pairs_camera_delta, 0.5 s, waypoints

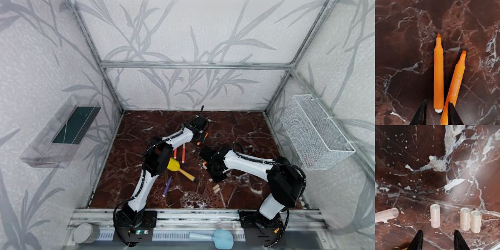R 146 289 844, -1 63 77, 46 69 -56, 38. L 72 77 1015, 18 15 97, 93 30 -22, 26. Camera 884, 1 -63 -78

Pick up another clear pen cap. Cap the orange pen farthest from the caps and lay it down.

R: position x=-3 y=+21 z=+32 rotation rx=+0.3 ry=-0.3 rz=+0.3 | L: position x=+12 y=+6 z=+48 rotation rx=+0.6 ry=+0.8 rz=+0.1 grip=-1
